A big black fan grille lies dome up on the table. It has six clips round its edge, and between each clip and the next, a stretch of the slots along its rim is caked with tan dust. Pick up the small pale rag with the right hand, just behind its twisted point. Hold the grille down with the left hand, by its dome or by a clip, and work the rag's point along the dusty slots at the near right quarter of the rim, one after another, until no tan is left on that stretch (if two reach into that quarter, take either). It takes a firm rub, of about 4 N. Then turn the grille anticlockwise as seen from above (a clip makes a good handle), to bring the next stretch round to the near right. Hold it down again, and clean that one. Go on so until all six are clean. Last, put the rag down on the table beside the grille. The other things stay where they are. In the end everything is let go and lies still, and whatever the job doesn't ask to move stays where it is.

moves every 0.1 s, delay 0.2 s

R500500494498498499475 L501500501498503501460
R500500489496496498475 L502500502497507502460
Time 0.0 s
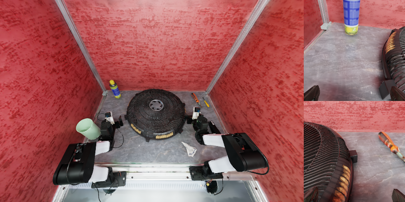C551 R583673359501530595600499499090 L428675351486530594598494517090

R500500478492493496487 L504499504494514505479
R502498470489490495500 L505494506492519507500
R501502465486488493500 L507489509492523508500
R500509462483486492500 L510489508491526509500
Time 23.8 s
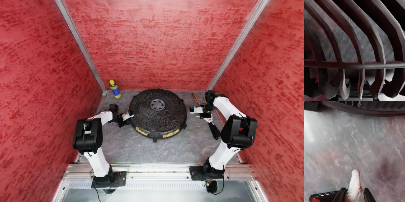C551 R602676352500600506518494598020 L455699347547585525548499412027

L500498473494468504490
L502499473494466504490
L500499474494466504490
L501499475495463503490
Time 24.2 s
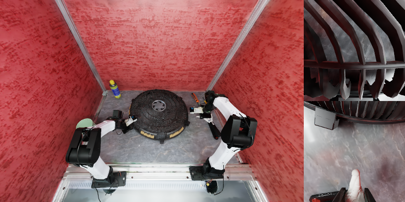C551 R602676352499600506518494598020 L463699337542585531560499420027

L503499476496462503490
L498499480496462503490
L500498483496461503490
L502498485497459503490
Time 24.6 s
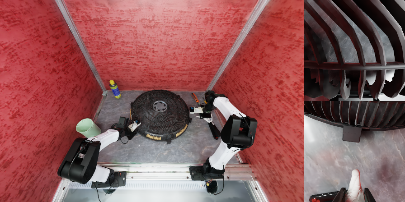C551 R602676352499600506518494598020 L472699326537586536572498430027

L497498488498460502490
L497497489498459502490
L499497491499458501490
L503496492500457501490
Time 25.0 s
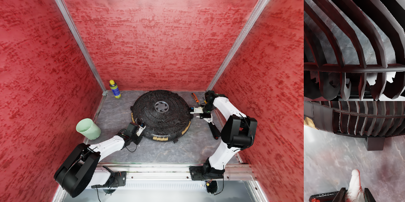C551 R602676352499600506518494598020 L482699320531586540581498441027

L501496495500458501490
L495496502500461501490
L489496506501464500490
L483496507501473501490
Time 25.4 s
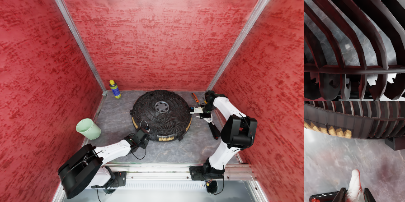C551 R602676352499600506518494598020 L492699313524587544590498455027

L481496507500481501490
L481496506500488502490
L483497505500493502490
L483497505500492503525
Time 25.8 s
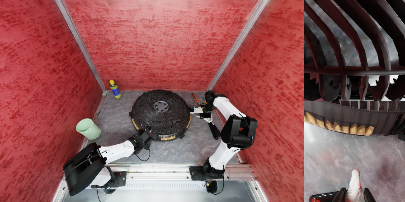C551 R602676352499600506518494598020 L494699313521587545592498460027

L482497506500492503525
L482497506501492504518
L480497507502493506500
L479497507502493506500
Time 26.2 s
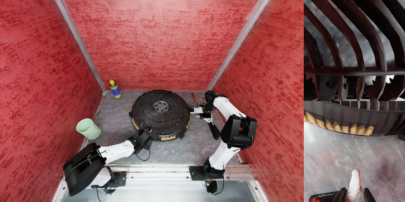C551 R602676352499600506518494598020 L495699312523587543592495461050

L479497507502494506500
L477490502502494506500
L476482498502494507500
L474467490503494507500
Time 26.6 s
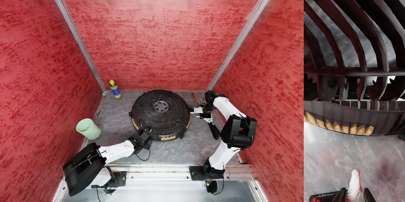C551 R602676352499600506518494598020 L494699312523587543592494462050

L476452486505494505500
L482455496508495503500
L486465507509494503500
L488478515509494504500
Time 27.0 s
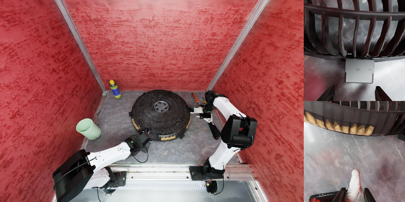C551 R602676352499600506518494598020 L489692303521590538592495462050

L490481518510494503500
L493479521511495502500
L494478523512495501500
L495479521511495501500
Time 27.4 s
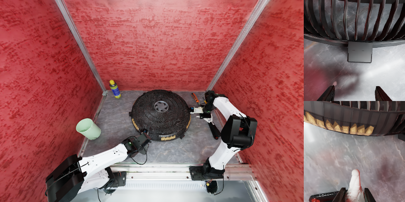C551 R602676352499600506518494598020 L488692302518592536593496463050

L495483517510496501500
L495489512507497502500
L495495507504498502500
L497498504
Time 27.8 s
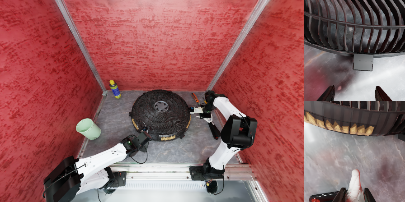C551 R602676352499600506518494598020 L487687306517588543594499466050

L499500502
hold
hold
hold
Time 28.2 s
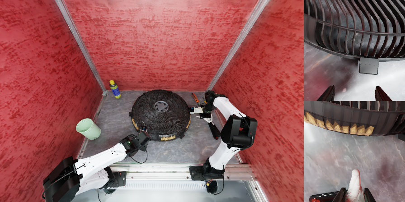C551 R602676352499600506518494598020 L486687307515588546595501468050

R500500500500501500490 L494497500500504499500
R501500499500502500490 L486495502500507499500
R501501499499505500490 L474493505500513499500
R501502498498507500490 L466498504498519500500
R501502497498509500490 L459504507496526502500
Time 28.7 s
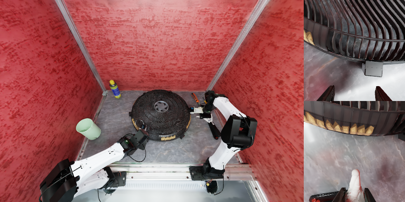C551 R602676352499600506519494598020 L483683311518586549594500466050

R502503497497509500490 L458506510495533502500
R502503496497510500490 L460507518495539502500
R502504495496510500490 L465504525496544500500
R502503494496510500490 L474501538497548497500
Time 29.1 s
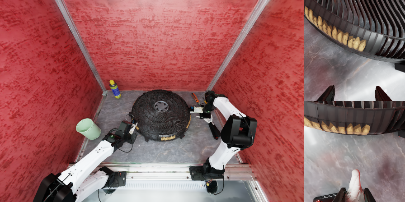C551 R602677352499600505527495596020 L463682319521587544588502453050

R502503494496510500490 L477500544499549495500
R501504495496510500490 L485501548499549494500
R500505496496510500490 L490503548499547494500
R498509501496509500490 L498505547498544493500
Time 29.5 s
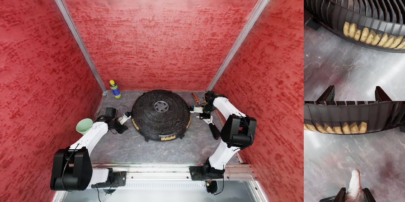C551 R602677351499600504535497594020 L448682339533589531566502425050

R495511505496508500490 L502507543497540493500
R492512510497506499490 L508510534495535492500
R491509516499504499490 L512512528493531492500
R492503515 L515514515491524492500
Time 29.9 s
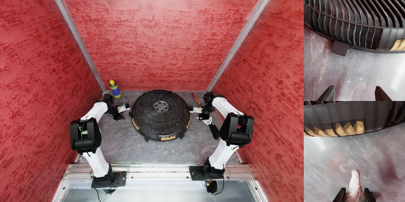C551 R602682351498600499543502590020 L444682363541589521533507406050

R494498512 L518515507491519492500
R497496507 L519514492490513491500
R498495507 L519511486490508491500
R498495507 L519509483491505491500
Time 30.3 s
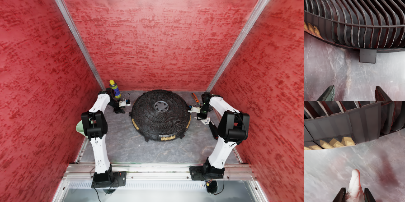C551 R601684353498600498545503589020 L443684373543589512514507401050

R498495507 L518508486492503492500
R498496506 L517508489493502492500
R498498503 L516508490493502492500
L514508491494501493500
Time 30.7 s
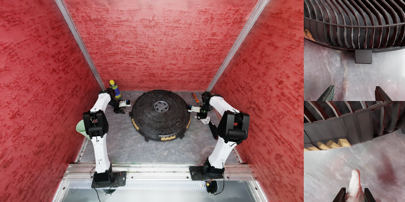C551 R601683355499600500545501589020 L445684371544589508511504401050

L509506494496501494500
L505502497498500496500
L502500498
hold
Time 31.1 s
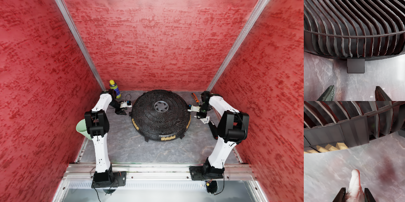C551 R600683355500600500545500589020 L448686369550587504510498401050

L499502499
L499502500
L499502500
L499502500
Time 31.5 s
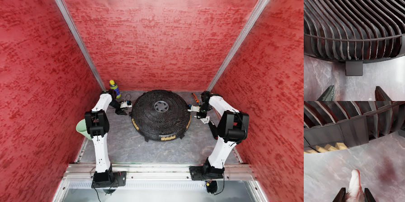C551 R600683355500600500545501589020 L448686368551586503510497401050

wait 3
R499501499 L505512500
R498501499 L511523501
R498501499 L509521502
R496502499 L511518507
R495502499 L510516510503499501500
R495502499 L508514508503499501500
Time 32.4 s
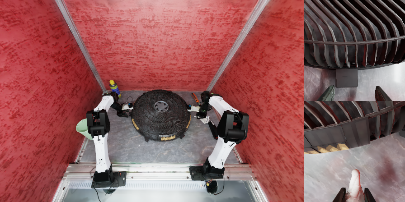C551 R600683355500600500545501590020 L451692367551586500508495400050

R494503498 L507514507
R494504498 L506512506
R493504497 L503509506502498501494
R493505497 L502506505501498501494
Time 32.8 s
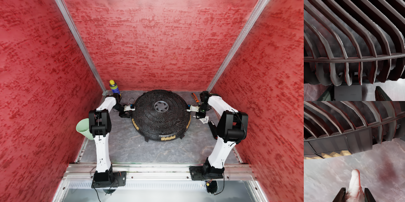C551 R598683355500600500544501590020 L454697367551586501508496400050

R495505497 L500503505501498501491
R497504497 L500501504501498501494
R499504498 L500501504
R500503498 L500501503
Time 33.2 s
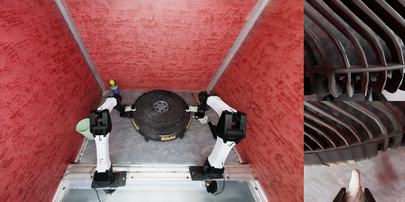C551 R596683355500600499544501590020 L455698368551586502509497400039

R500503498 L500501502
R500503498
R500502498 L500500501500500501471
L500499500500500501471
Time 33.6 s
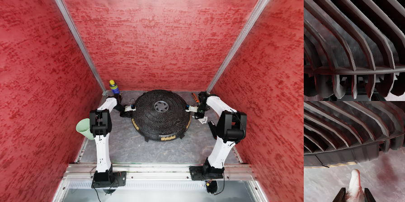C551 R596684355500600499545502589020 L455698368551586503510497401039

R500498501 L500499499499500500485
R500497501 L500499499499500500485
R500496501 L500499499499500500485
R497497501 L500500499
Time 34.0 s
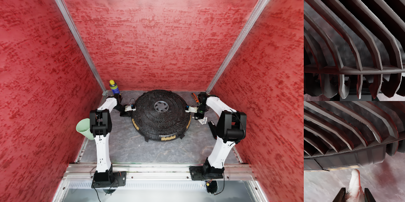C551 R596685355500600499545501589020 L455698369550586503510498401027

R494497501 L500502499
R491497502 L500503499
R490497502 L500505499
R490497503 L500506499
R493496503 L500507499
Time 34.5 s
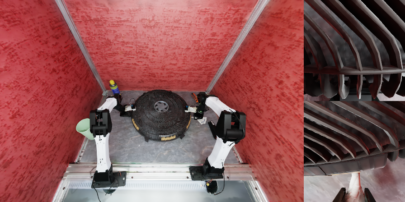C551 R594685355500600499544501590020 L455698369550586503510498401027

R493497503 L500507499
R493497503 L500506499
R494497503 L500506499
R494497503 L500506499
